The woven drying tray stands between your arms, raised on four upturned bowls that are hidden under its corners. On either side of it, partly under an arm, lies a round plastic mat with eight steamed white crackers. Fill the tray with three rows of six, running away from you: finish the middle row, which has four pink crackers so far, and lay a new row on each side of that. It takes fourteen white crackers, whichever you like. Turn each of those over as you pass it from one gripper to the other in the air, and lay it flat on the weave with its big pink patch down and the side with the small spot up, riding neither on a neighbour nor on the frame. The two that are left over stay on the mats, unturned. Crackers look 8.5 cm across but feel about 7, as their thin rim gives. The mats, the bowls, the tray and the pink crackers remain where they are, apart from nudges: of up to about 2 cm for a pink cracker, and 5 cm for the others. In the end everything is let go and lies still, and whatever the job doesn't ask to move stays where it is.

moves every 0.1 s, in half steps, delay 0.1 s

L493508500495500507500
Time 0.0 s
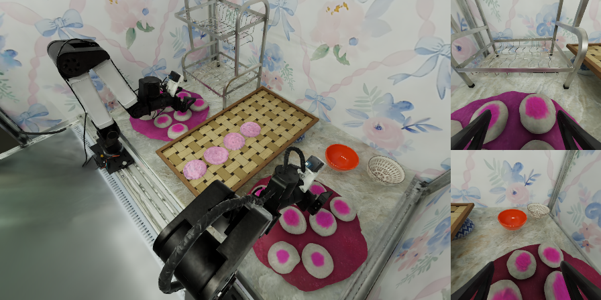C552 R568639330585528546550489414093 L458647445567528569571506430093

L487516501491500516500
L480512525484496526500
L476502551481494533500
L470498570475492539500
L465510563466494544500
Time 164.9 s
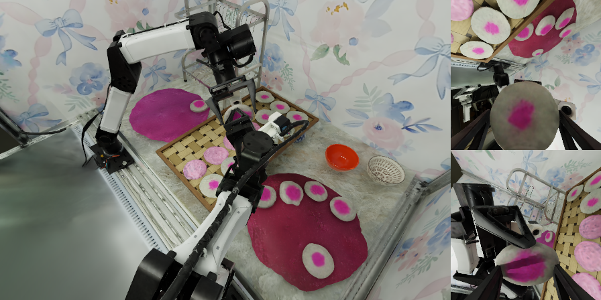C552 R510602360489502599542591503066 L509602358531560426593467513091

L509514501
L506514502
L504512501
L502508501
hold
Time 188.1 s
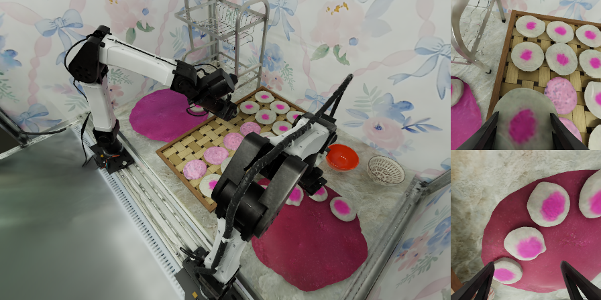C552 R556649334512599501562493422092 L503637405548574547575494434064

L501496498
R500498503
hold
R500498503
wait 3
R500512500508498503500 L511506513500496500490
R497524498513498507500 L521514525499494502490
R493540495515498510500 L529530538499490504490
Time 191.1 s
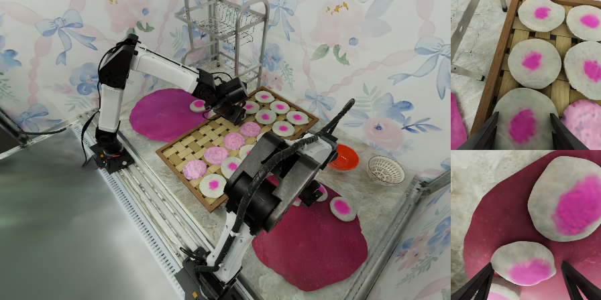C552 R555662332501600503563502422092 L510650414538578549579500439064

R496504502
R496504502
R496504502
R496504502500500500461 L497502500499500502514
R496504502500500500461 L497502500499500502513
R496504502502500501480 L498502499499500502509
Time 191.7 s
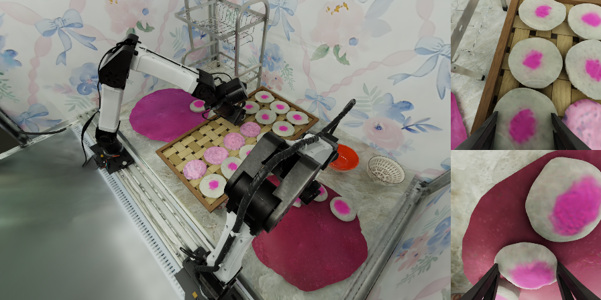C552 R556662332502600503562501422066 L510650414538578550579501439076

R493504503500500503489
R492504501500500503489
R492504501500500503489
R495474507508500496490 L497474488493500495500
R498442513517500487490 L493446478488500486500
R503394544537504475490 L487414456467498477500
R514346574560508461490 L480380439447496467500
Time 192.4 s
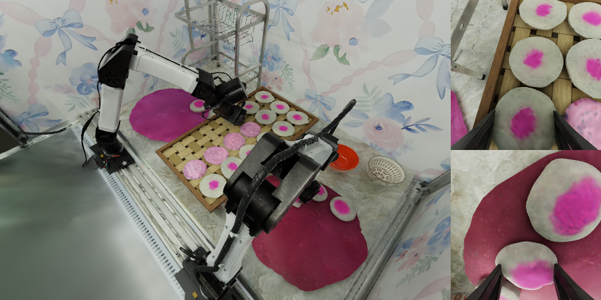C552 R554661334501600508563506423065 L509649412538580547579498439076

R520320586571516455490 L482362428432492464500
R521318584577522457490 L484366422424490465500
R507338579578524467490 L487380419418490471500
R499352578578524477490 L483392414413490477500
R487356577582522485490 L481398410410490485500
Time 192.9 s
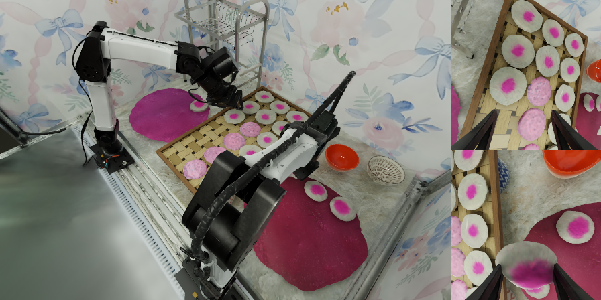C552 R551636350518585549561529426065 L506628401551585516579461452076

R483346576587520488490 L482392408409490489500
R473340569591516494490 L479392409410490495500
R466334564593512497490 L477396408410490499500
R454336553591506504490 L476404407409492506500
R444338544592502509490 L477414408407492513500
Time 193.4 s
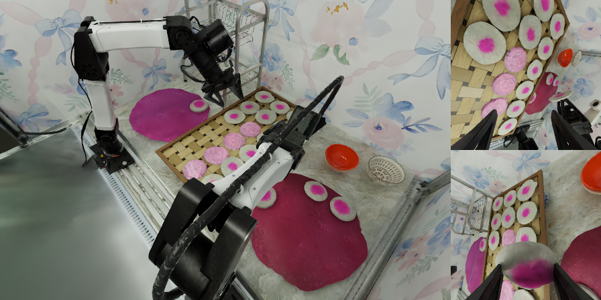C552 R541622362516557580556562445065 L505611389555581479580442483076

R430340529588494514490 L481424410410494519500
R422340516589490517490 L480434412410496526500
R414348497583484518490 L484440415413498529500
R405358481578482519490 L487440419417500529500
R415388471563484515490 L492444433435502522500
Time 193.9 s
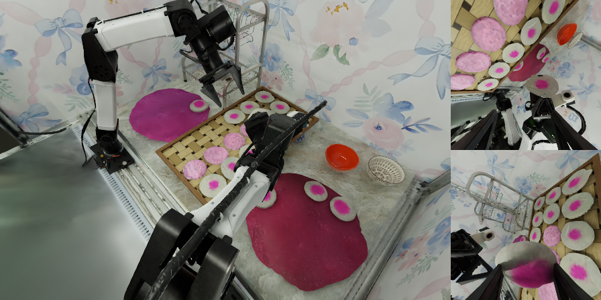C552 R521610365497524597546586480065 L504601377547569445587452513076

R428414466551488512490 L498446444450504516500
R455432470537494507490 L497456449464506509500
R471444475528500503490 L496462448475508504500
R492438484524506497490 L491472457482508502500
R505436489523510495490 L494474464484508501500
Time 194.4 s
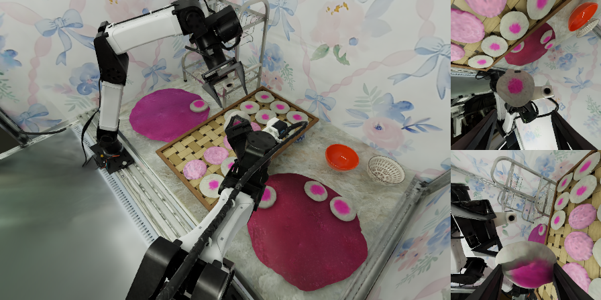C552 R508610360484512598539592495065 L505598371542562434590460519076

R513436492522512493490 L496476475487506501500
R516440492520514492490 L497478480488504499500
R516442492520514492490 L494480481488504499500
R516442492520514492490 L494480481488504499500
R516448494517512493490 L493482483490502500500
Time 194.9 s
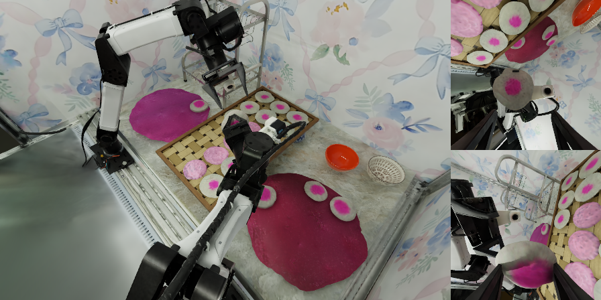C552 R508606360484508598540592499065 L506597369541560432590461519076

R517466497511510495490 L495484487493502500500
R513486502504508498490 L496488492
R510494503 L497490498
R506494502 L497492500
R503494502 L499492502
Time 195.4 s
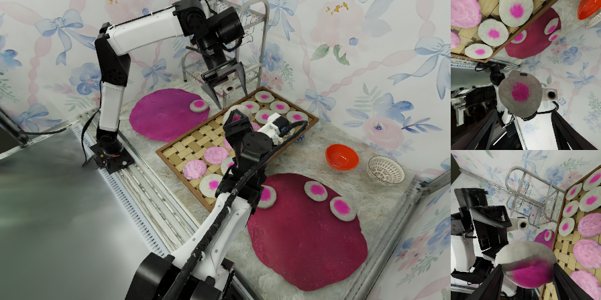C552 R509602359489504599542591502065 L505596367540558429590462520076

R502494501 L499494502
R500494500 L499494502
R500494500
hold
hold
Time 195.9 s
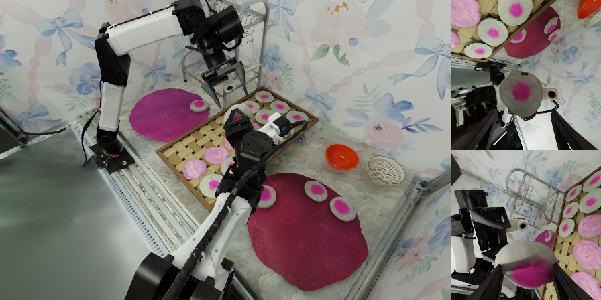C552 R510601360489503599542591502065 L505595367540558429590462520076

hold
hold
hold
hold
hold
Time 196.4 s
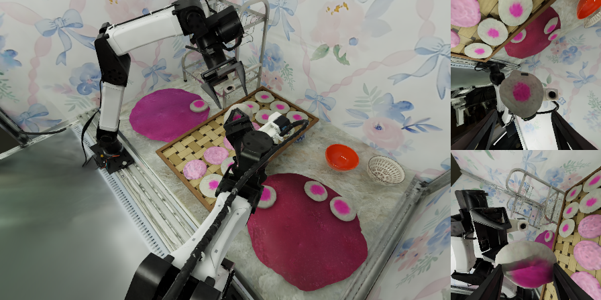C552 R510602360489503599542591502065 L505595367540558429590462520076

hold
hold
L505510489493500500516
L509524477482500502516
L518540461479504505509
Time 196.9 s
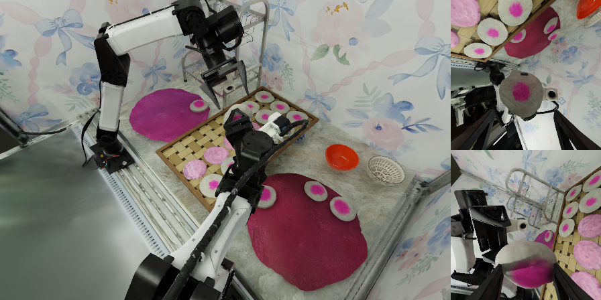C552 R510602360489503599542591502065 L505596367540557428590463521091

L529546449480508508500
L532536452485510504500
L531542460488510506500
L526548477491506509500
L524544487494504508500
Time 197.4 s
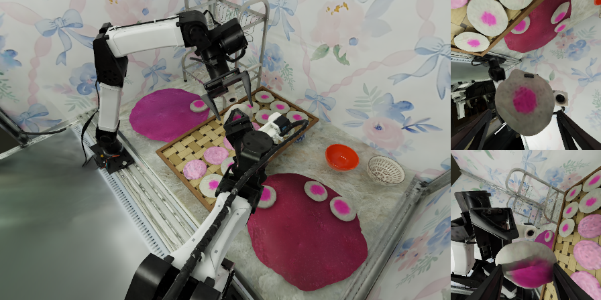C552 R510602360489503599542591502065 L507600359536553423592465519091

L519534491495502507500
L516530492495502507500
L515530493495502507500
L515530493495502507500
L515530493495502507500
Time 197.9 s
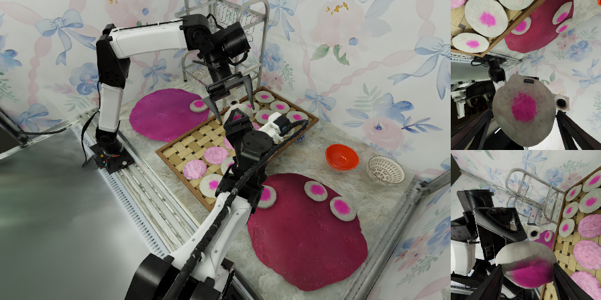C552 R510602360489503599542591502065 L508600359536552423592466519091

L515530493495502507500
L511528495495502507500
L507516497
L501506498
hold
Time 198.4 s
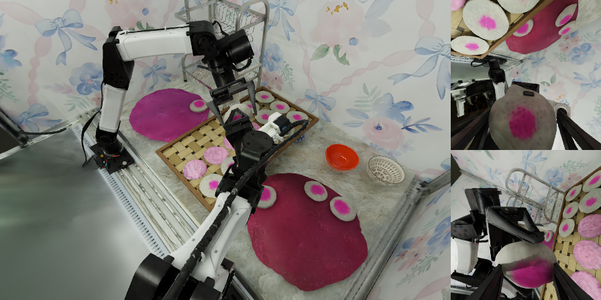C552 R510602360489503599542591502065 L510604358534552421593469519091

hold
hold
hold
L497502500500500500462
L497502500500500500462
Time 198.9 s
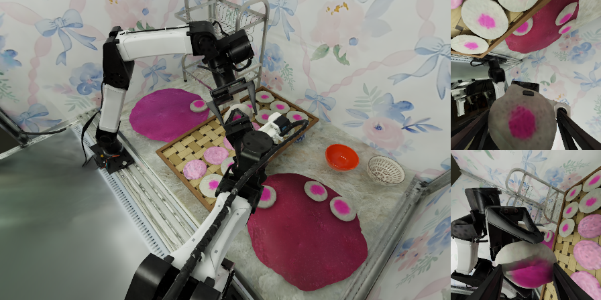C552 R510602360489503599542591502065 L510604358534551421593469519074

L497502500500500500479
L499498502501500498489
L499496502501500498490
L499496502501500498490
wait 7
R501500496502500501529 L501498508505498496490
R503500490501502498529 L503496517509496494490
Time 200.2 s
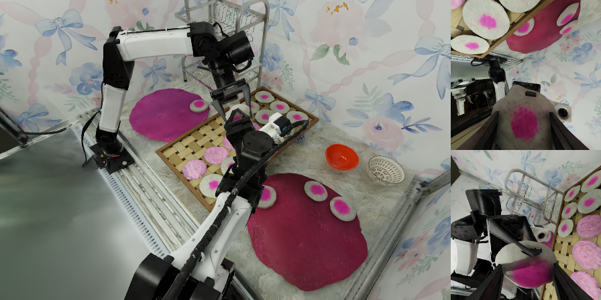C552 R510602359489503599542591501073 L510605358534552421593469520064

R547548479480520498519 L502490548531490478490
R590608471454540496500 L501484574552486461490
R627634478435550495500 L496490581570486454490
R638642486420550495500 L497494576579490451490
R639630488416544494500 L499506563584494454490
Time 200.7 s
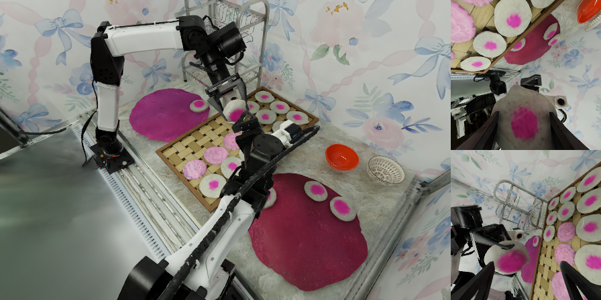C552 R524609357507519598545587479092 L507604367547563438586451514064

R633624482411540493500 L503520558588496460490
R621624468406532494500 L502528553592500465490
R612626457402528496500 L500524554593500466490
R601626442401520498500 L496520556595502467490
R590626429398514501500 L494516560595500470490
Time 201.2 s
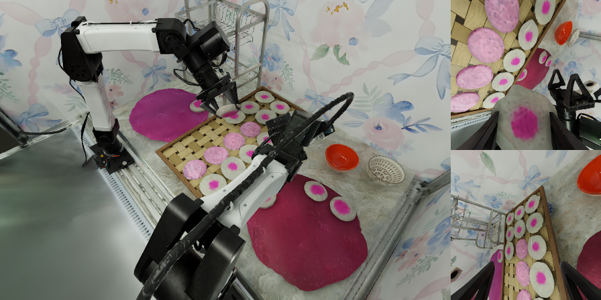C552 R550620359528557577543565437092 L502611373556578472577438483064

R578624415398508506500 L492516563596502473490
R569618407398504508500 L491516565595500477490
R556614395399498514500 L487520567596500483490
R546610388398494518500 L484520567596498485490
R537608386404492525500 L480528566593498493490
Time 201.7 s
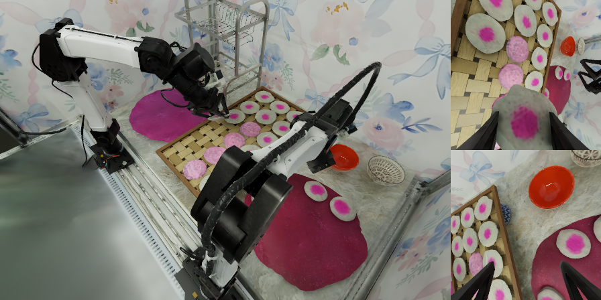C552 R569633352530586542541528413092 L494621379560579509570452447064

R530606386409492528500 L475534566592498499490
R524592401428496525500 L475544556574498506490
R521576419446500520500 L473552547558498512490
R504562432460502518500 L486536544539494508490
R493554441468504517500 L497526545528492505490
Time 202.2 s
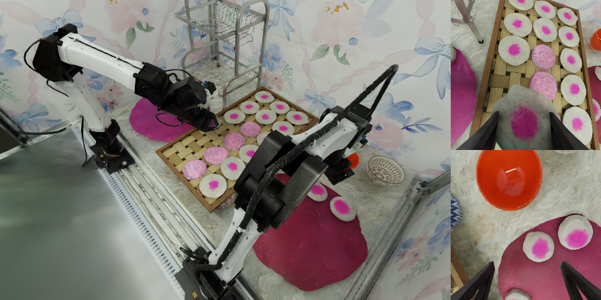C552 R579644343523596515542504409092 L486635386554576536571483432064

R483548448471502516500 L507510535519492501490
R480544456474502516500 L507506527516494499490
R480542459475502514500 L507502522513494499490
R482538460476502513500 L505500521511494498490
R482536460479504512500 L506500519511494498490
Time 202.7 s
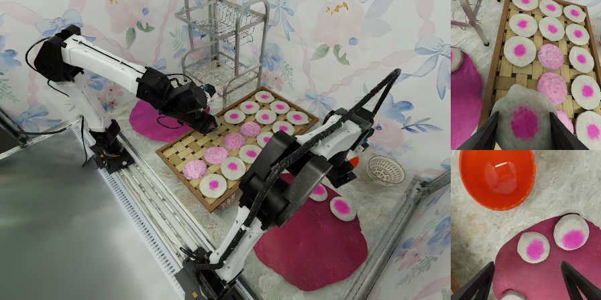C552 R579645342522597512542502409092 L486636387553575539571486431064

R481536462479504512500 L506500519511494498490
R481532464479502512500 L506500516511496498490
R484526471485502511500 L503500512507496500490
R487514481490502507500 L500500507
R493504490
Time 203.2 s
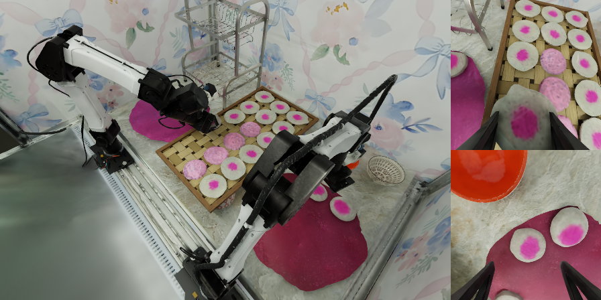C552 R578650337517598504541496409092 L487636389552573544573489432064

R497498498
hold
hold
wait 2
R499514502501500506500 L511506513499496502490
R499528502499500512500 L521512525500492503490
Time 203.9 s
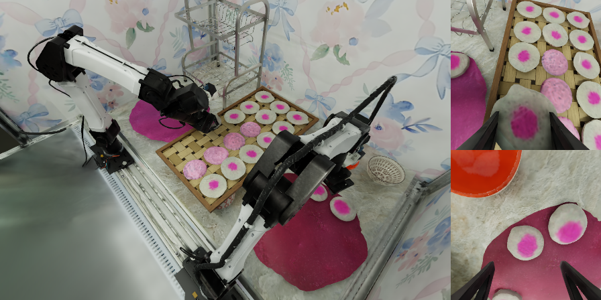C552 R577650337517599502541495409092 L487636390552573545573489433064

R498546503497500518500 L532526538500488507490
R498558503495500521500 L539530538500488507490
R497560505496498519500 L535538530500492510490
R495556507496498517500 L528546520499494512490
R497542508498498513500 L519540508500498510490
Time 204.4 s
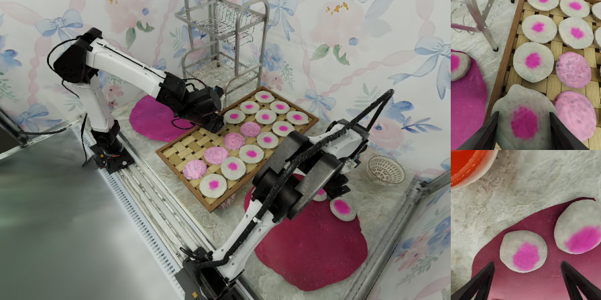C552 R577661335507600496540494409092 L491646397541577549579497439064

R499530509500498510500 L513530502500500507490
R499516509501498508500 L511514498
R500508507501498506500 L513502499
R500506507 L511500498
R497506505 L508500499
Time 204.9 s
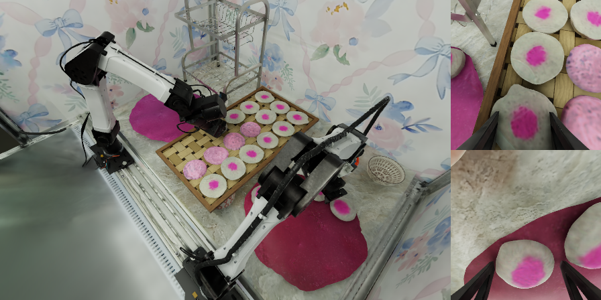C552 R578664336504600495541493409092 L492650398538578550579500439064

R497504505 L507500497
R497504505 L506500499
R497504505 L506500499
R497504505 L506500499
R496504502 L504500498
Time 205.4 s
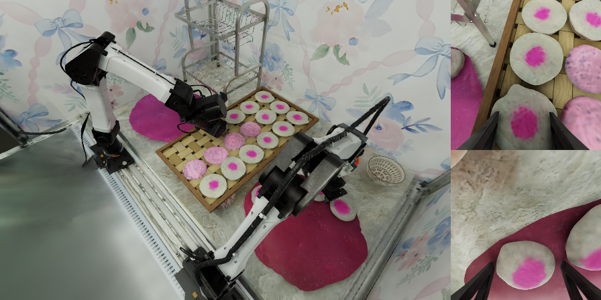C552 R578665336503600495541494409092 L493650398538578550579500439064

R496504502
R496504502
R496504502
R496504502
R497504500
R496504502
R496502502
R497502500
R497502500
R497504500502500501462 L501500498499500502514
R497502500502500501462 L500500500499500502513
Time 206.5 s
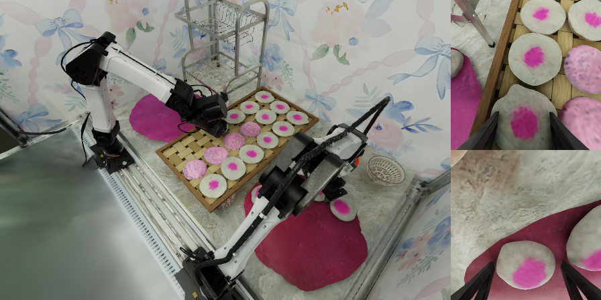C552 R578664337503600495541495409075 L493650398538578549579500439067

R497504500500500500479 L500500500499500502509
R497504498499500502488 L494502501
R498504496499500502488 L494504501
R498504496499500502488 L494502501
R500470507505500493490 L496478492495500494500
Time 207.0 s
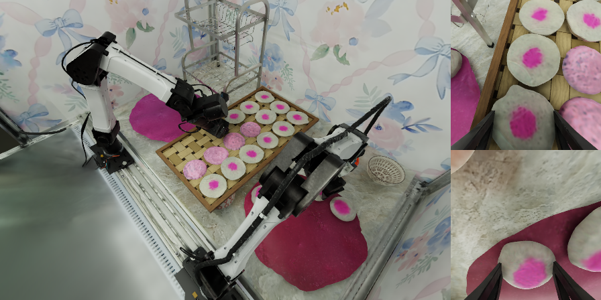C552 R578664337503600496541495409066 L494650398538578549579500439076

R504438515513500485490 L494454484489500487500
R513378554536504467490 L496424468469498478500
R523318592559508449490 L499400457451496472500
R517282620577510437490 L510386448435490471500
R505274631588512435490 L517388446427488472500
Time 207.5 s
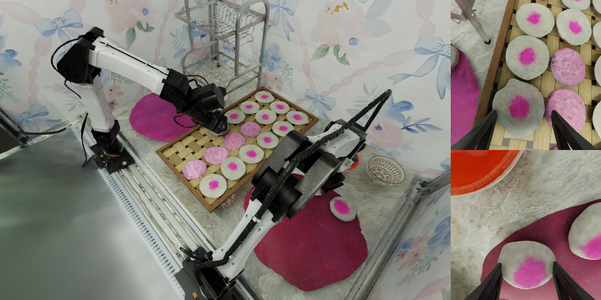C552 R576652344514598513541506409066 L494639393546582535578481441076

R483296623592512447490 L515402442421488480500
R472316618593512456490 L508414437417490490500
R459326609596512465490 L505416435415490496500
R450320602601510469490 L504418432414490500500
R434310588606506475490 L503432431414492507500
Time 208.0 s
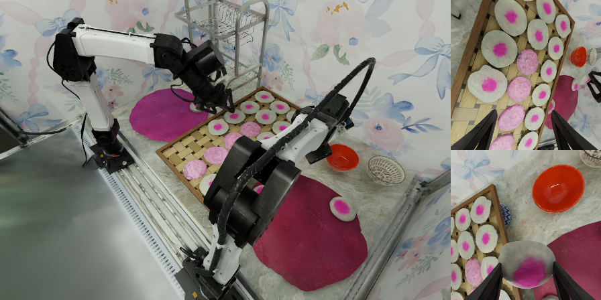C552 R563631362532578553542539418066 L500617386556583500577448464076

R427302578610502477490 L500446431412492513500
R414302559611496486490 L497448432412494520500
R403304543610492490490 L494442432410494522500
R390312520610486497490 L493438434414494524500
R378314502609482499490 L490440434414496527500
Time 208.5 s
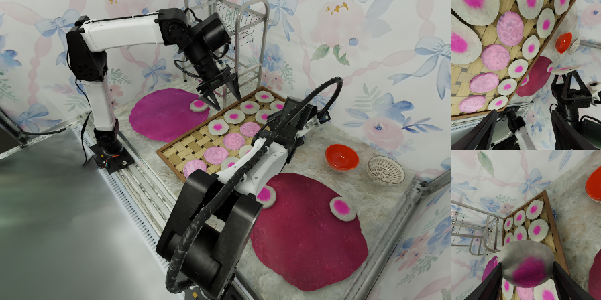C552 R542616370527544586544573448066 L503605378552577463582443496076

R370328479603476504490 L493446438417498529500
R365338462599472507490 L495450442422498530500
R382374452580476505490 L497460453435500525500
R398408450563478505490 L499462460449502520500
R431426458545486503490 L498470462465504512500
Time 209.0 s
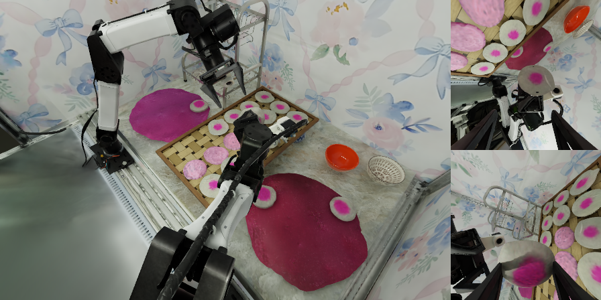C552 R516610363508512599541590486066 L505597372544564437588456517076

R455434470534492500490 L499478460477506508500
R478424482532498496490 L494488467484506506500
R491420489531502495490 L497492476487504505500
R500420493529504494490 L495496479489504505500
R500420493529504494490 L496496482489502505500
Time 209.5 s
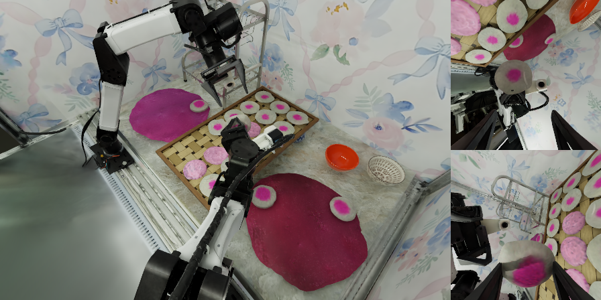C552 R510612360502509600539591491066 L505595370542560432589459519076

R503420492529504494490 L497496483490502503500
R503422492526504494490 L497496483490502503500
R502430494523504495490 L499498484493502503500
R502448497518504496490 L498500489
R504468501511504498490 L501502496
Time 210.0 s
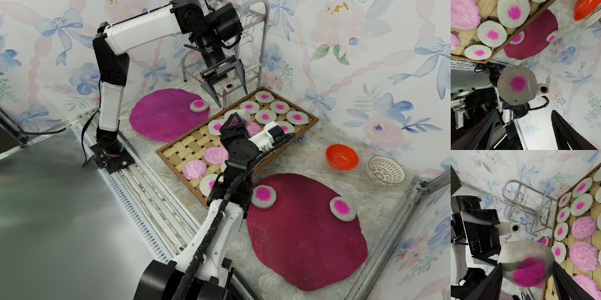C552 R509604359502499600541591500066 L505594367541558430590461520076

R506482502506504499490
R506488502
R503492502
R503496502
hold
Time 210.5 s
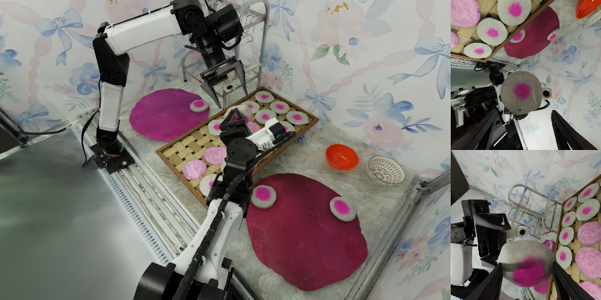C552 R510601359504496600542591502066 L505594367541558430590461520076

R500506500
R500506500
R500506500
R500506500
R500506500
R500506500
R500506500
R500506500
R500504500
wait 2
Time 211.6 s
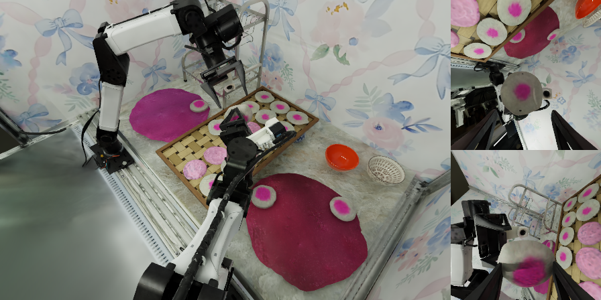C552 R510601359504496600542591502066 L505594367541558430590461520076

hold
hold
L507512487492506504516
L515524476484512506516
L522538462481516509509
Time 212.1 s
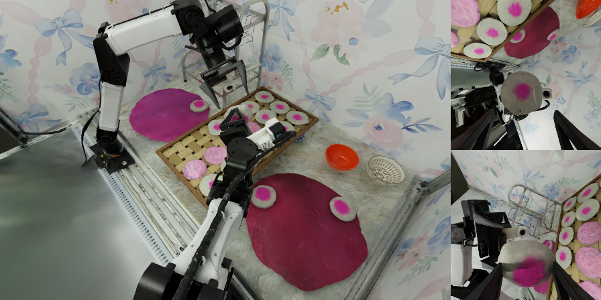C552 R510602359504496600542591502066 L506596367539557428591463520091

L523540450483518507500
L516524450489518502500
L511506457492514497500
L507492473495510494500
L504488481496508492500
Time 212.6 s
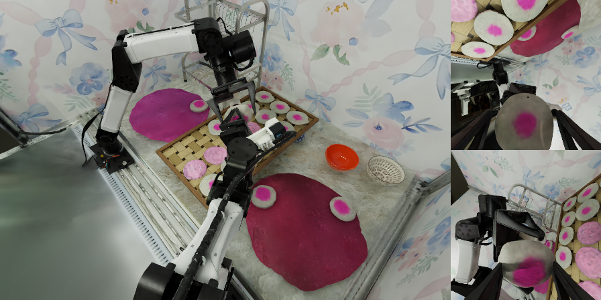C552 R510602359504496600542591502066 L509605360529555422595471515091

L504486488497506493500
L503486490497504493500
L501488488496504495500
L498488489496504495500
L498490489498504496500
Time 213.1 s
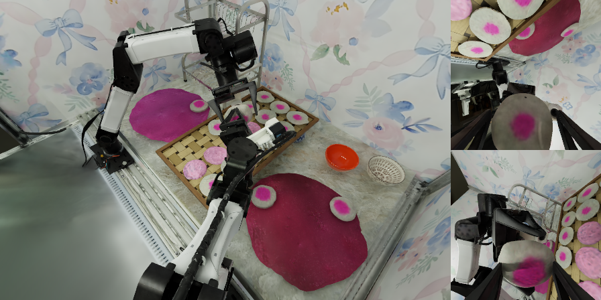C552 R510602359504496600542591502066 L510605359530554421594470515091

L497490490
L497492493
L498492499
L499494502
L499494502
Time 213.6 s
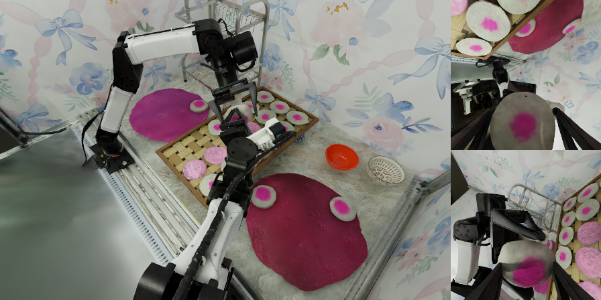C552 R510602359504496600542591502066 L510604358529553421594469514091

L499496502
hold
hold
hold
hold
L500498500500500500462
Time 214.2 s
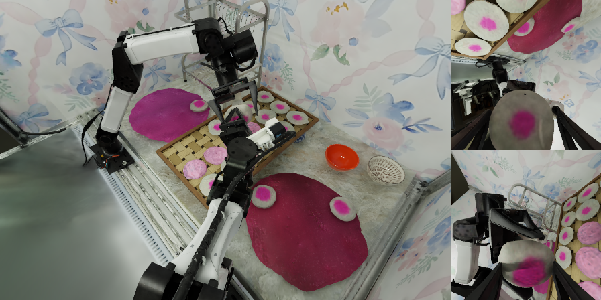C552 R510602359504496600542591502066 L510603358529553421594468513091

L500500500500500500462
L502500501500500500479
R497504500 L503498502498500499488
R497504500 L502498501498500499489
R497504500 L502500501500500500489
